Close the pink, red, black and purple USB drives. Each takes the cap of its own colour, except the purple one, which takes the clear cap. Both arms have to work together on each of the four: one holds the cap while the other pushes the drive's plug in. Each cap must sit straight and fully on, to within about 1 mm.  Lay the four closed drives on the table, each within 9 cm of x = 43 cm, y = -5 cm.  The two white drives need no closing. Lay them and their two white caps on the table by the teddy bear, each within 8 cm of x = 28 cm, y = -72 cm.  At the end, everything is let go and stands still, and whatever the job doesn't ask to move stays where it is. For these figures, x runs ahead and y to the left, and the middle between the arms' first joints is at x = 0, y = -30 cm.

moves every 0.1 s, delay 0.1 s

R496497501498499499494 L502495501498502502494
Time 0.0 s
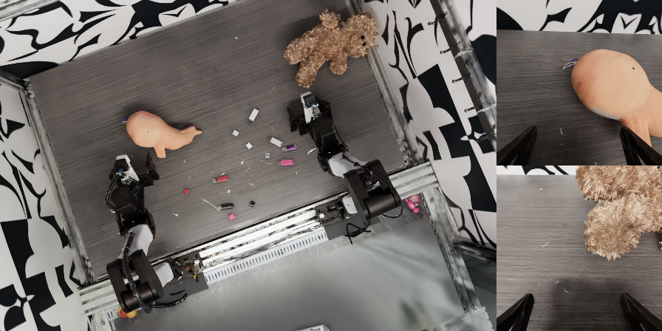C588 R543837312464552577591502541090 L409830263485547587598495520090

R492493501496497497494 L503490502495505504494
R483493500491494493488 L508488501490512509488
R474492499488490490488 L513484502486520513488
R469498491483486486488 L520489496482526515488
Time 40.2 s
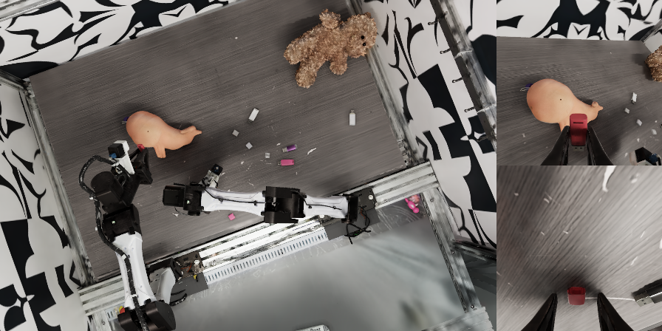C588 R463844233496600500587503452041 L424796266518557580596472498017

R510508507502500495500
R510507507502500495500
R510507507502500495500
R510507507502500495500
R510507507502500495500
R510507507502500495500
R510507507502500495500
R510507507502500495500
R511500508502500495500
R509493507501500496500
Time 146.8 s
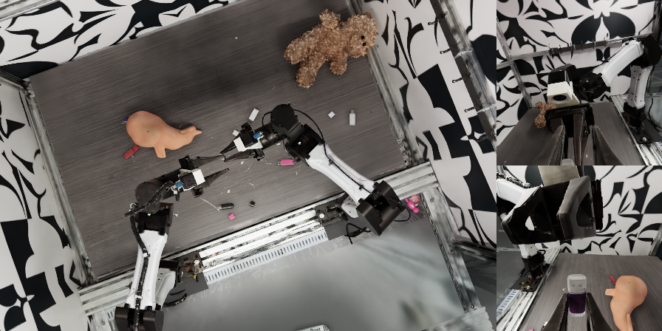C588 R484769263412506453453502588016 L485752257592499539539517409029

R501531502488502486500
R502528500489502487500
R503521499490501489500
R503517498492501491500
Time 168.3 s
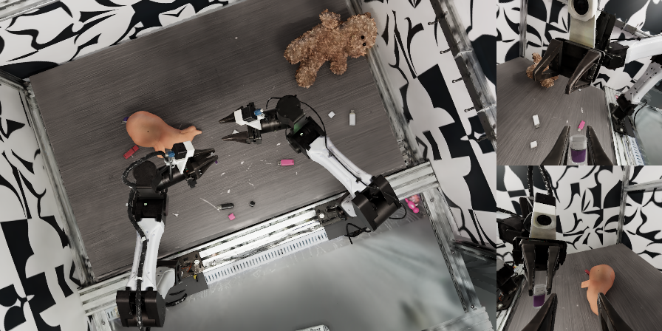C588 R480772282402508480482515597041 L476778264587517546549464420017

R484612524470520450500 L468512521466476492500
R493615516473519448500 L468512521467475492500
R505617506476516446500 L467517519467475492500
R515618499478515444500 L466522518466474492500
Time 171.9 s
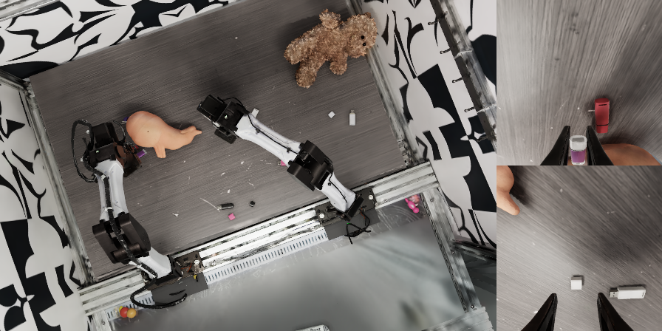C588 R485834290492600502550502587041 L406837264505600505445499584017

R514508489495499493500 L497496493496498502500
R514508489495499493500 L498497494496499501500
R513508490496499494500 L499498495
R513508490496499494500 L500499497
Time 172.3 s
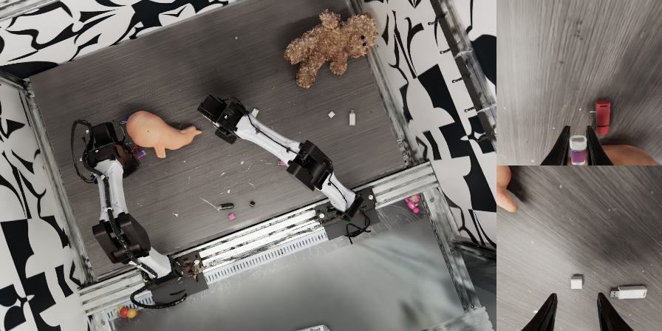C588 R486834290493600502549502587041 L405836263504600503444500583017

R513508490496499494500 L500501497
R512507490496499494500 L500501498
R512507490496499494500
R511505491496500495500
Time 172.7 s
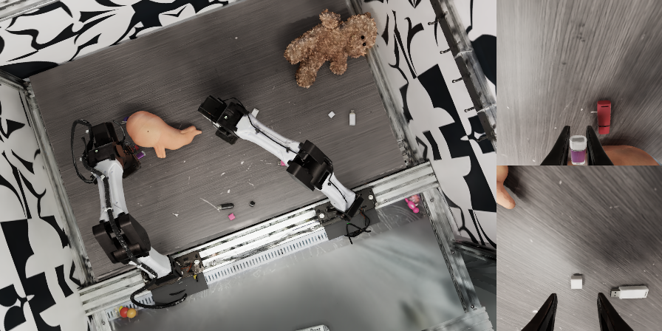C588 R486835290494600501549502587041 L405836262504600502444501583017

R510505492496500495500
R511505492496500495500
R510505492496500495500
R510505492497500495500
R510505493497500495500
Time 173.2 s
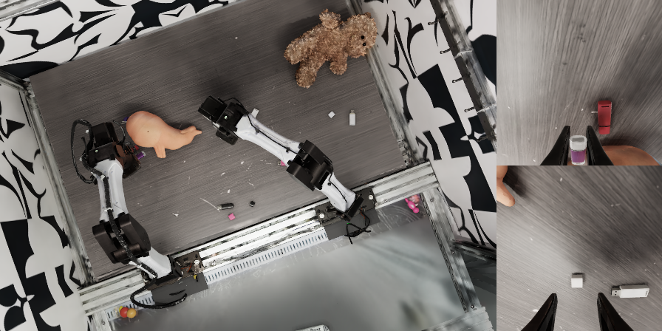C588 R486835290494600501549502587041 L405836262504600501444501583017

R509505493497500495500
R509505493497500495500
R509505493497500495500
R509505493497500495500
R509505493497500496500
R508505494497500496500
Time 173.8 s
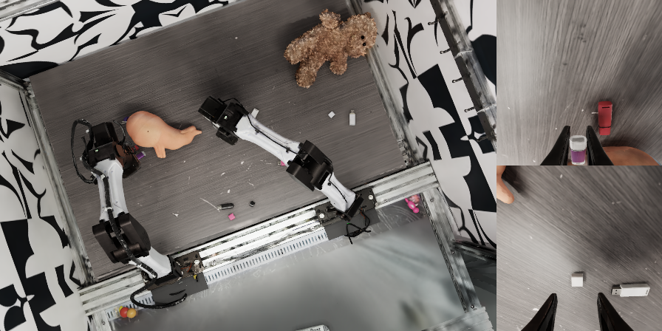C588 R487835289495600500549502587041 L405836262504600501444501583017

R506505495497500497500
R505504496498500498500
R504504497
R504503497
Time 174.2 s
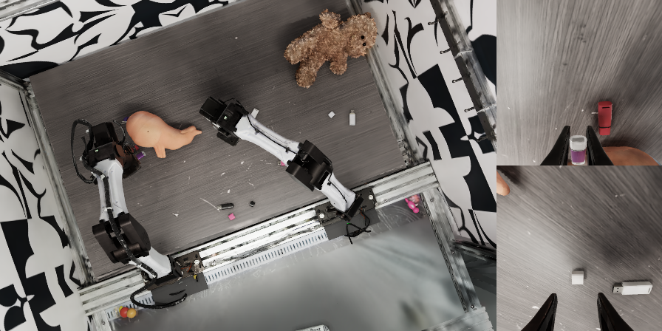C588 R488835288497600499549502587041 L405836262504600501444501583017

R504503497
R503502497
R503502498
R502501498
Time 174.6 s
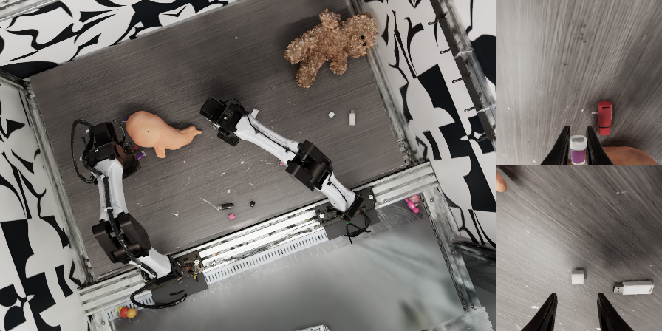C588 R488836288498600499549502587041 L405836262504600501444501583017

R502501498
R502508498499502499500 L500505500
R501514498499503499500 L500509500
R501515499499504499500 L500510500
R500516499499503499500 L500512499
R500514500 L501513498
R500513500 L501514497
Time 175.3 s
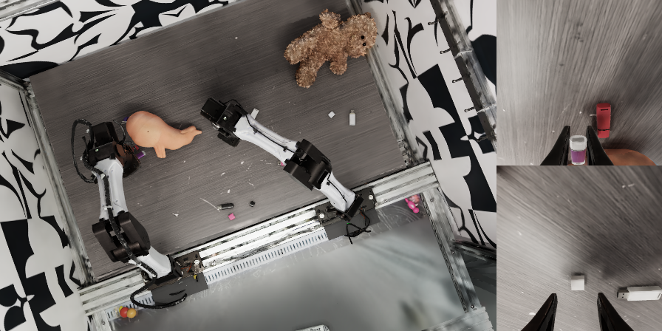C588 R489839288499600498550502586041 L405838262504600501444501583017

R500513500 L501514498
R500513500 L501514498
R500512500 L501512498
R500511500 L501511498
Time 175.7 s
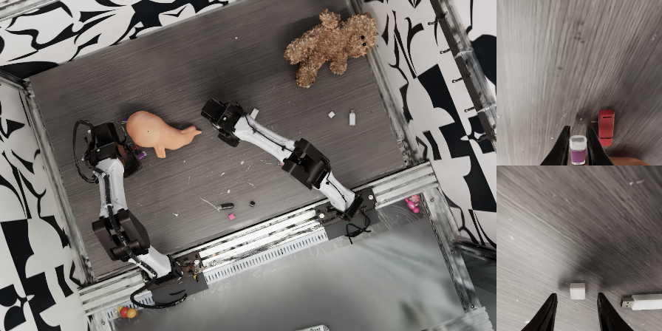C588 R489842288499600498551502586041 L405841262504600501444501583017

R500510500 L501510498
R500507500 L501509498
R500506499 L501508497
R501505499 L501506497
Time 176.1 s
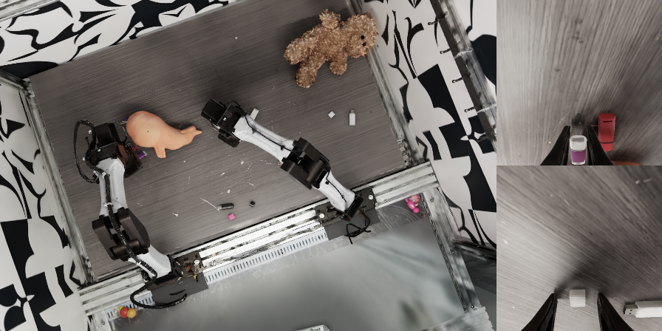C588 R489844288499600498551502586041 L405842262504600502444501583017

R501504499 L502506496
R501504499 L502506496
R501504499 L502506496
R501504499 L502505497
R501504499 L502505497
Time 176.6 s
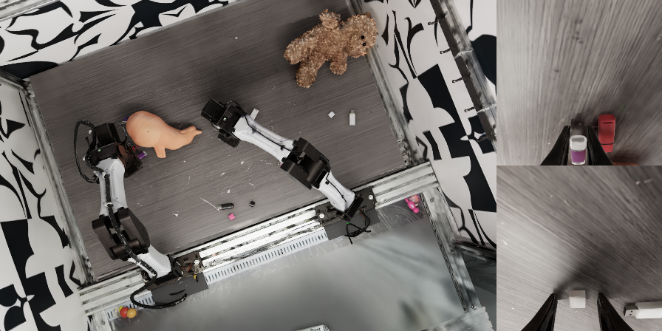C588 R489844288498600499551502586041 L405842262504600501444501583017

R501504499 L501504497
R501504499 L501503498
R501503499 L501503498
R501503499 L501503498
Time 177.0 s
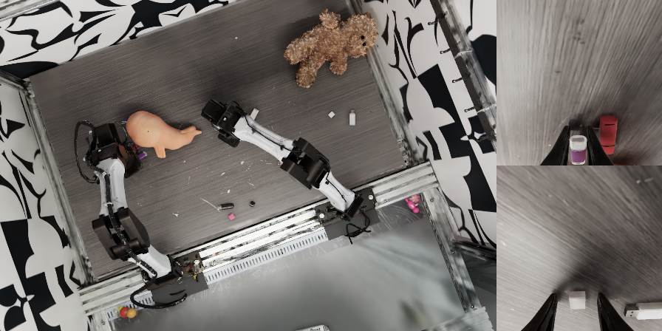C588 R489844288499600499551502586041 L405843262504600501444501583017

R501502499 L501503498
R501502499 L501503498
R501502499 L501503498
R501502499 L501502499
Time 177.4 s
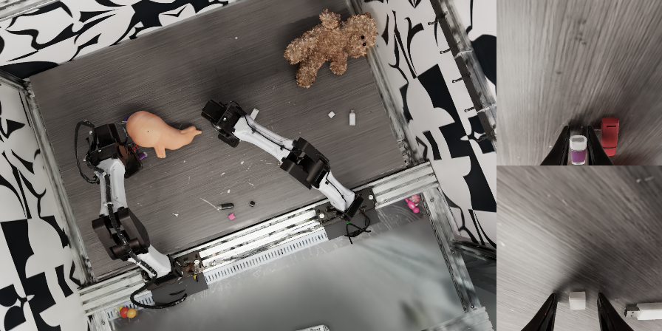C588 R489844288499600499551502586041 L405843262504600501444501583017

R501502499
R501502499
R501502499
R501502499500500500494 L500500500500500500514
R501502499500500500494 L500500500500500500511
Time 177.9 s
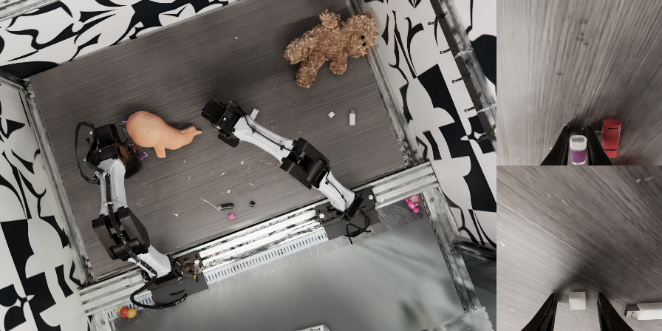C588 R489844288499600499552502586040 L405843262504600501444501583018

R501502499499500500488 L500500500500500500507
R501502499499500500488
R501502499499500500488
R502502499499500499488
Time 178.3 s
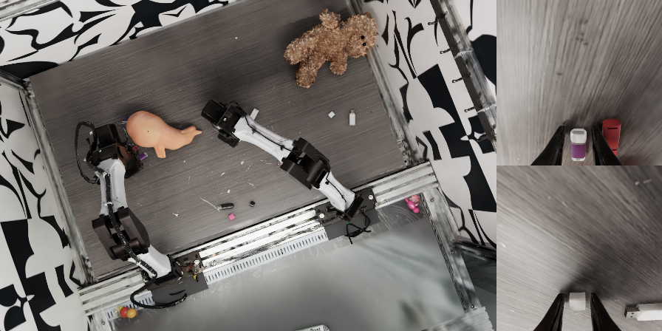C588 R488844288498600499552502586024 L405843262504600501444501583028

R502502499499500499488
R502502499499500499490
R502502499499500499492
R502502499499500499492
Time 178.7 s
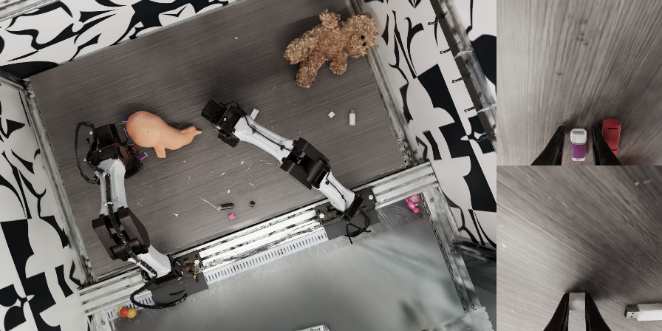C588 R488844288498600499552502586014 L405843262504600501444501583028

R502502499499500499495
R502502499499500499504
R502491499 L500489500
R502480499 L500478500
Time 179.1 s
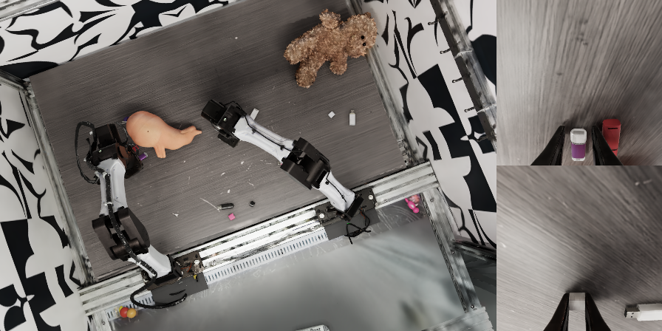C588 R488844288498600499552502586014 L405843262504600501444501583028

R511471497 L508469493500504500506
R518463495500501500500 L514462488502509501506
R534455497501504501500 L526459483502521501500
R548445501502507503500 L537459481502531501500
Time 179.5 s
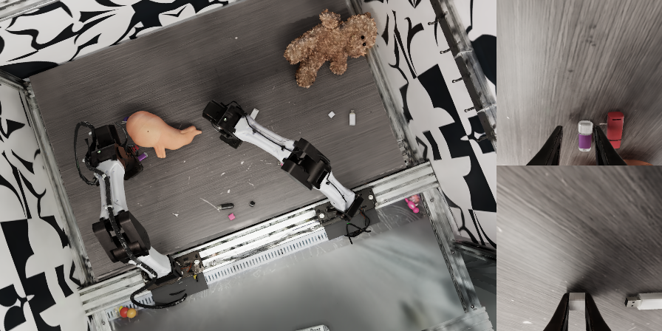C588 R492842286502600496552502586014 L407839259505600499446503584033

R556444508503510504500 L542467483501539500500
R561450515503513504500 L542475483501542500500
R563462515502513503500 L537480483500543500500
R564470513501513502500 L535482485501544500500
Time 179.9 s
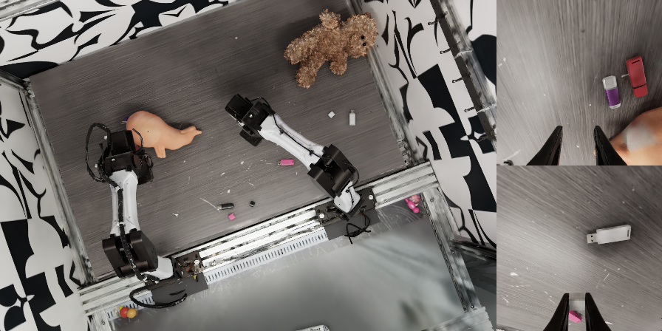C588 R510830288500600498561502579014 L420831254504600499479502598033

R564474511501514501500 L534482487502544500500
R564475510502514502500 L533483487502544500500
R564478508503515502500 L532484486502544500500
R565481506503516502500 L531485486502545500500
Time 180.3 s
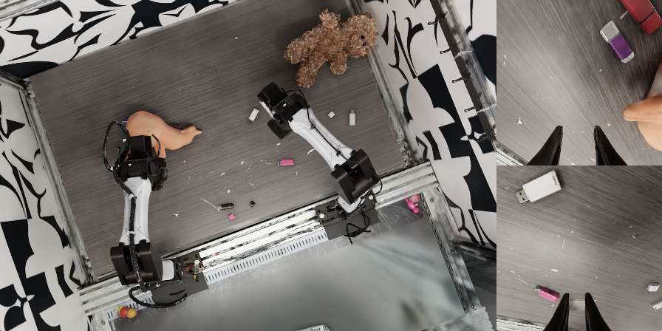C588 R531826292501600497575502566014 L431828250504600497521502598033

R565485505503517502500 L530487486502545500500
R564488504503518502500 L529488486502545500500
R564492502504518502500 L527489486503544500500
R563494502505519502500 L527489486503544500500
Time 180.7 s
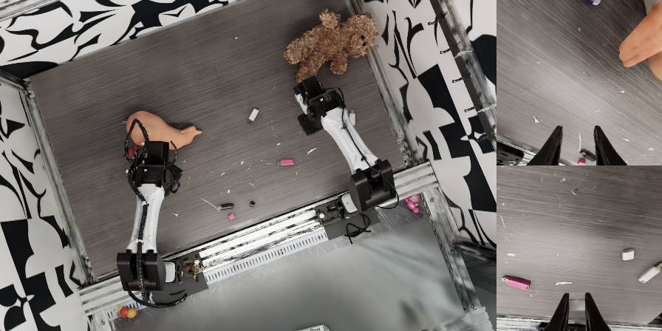C588 R554825294500600495588502548014 L441827245504600494560502580033

R561498502505519502500 L526489486503544500500
R561501503506520502500 L526490487503544499500
R559507506506520501500 L525491487503544499500
R558511509506520501500 L524492486503544499500
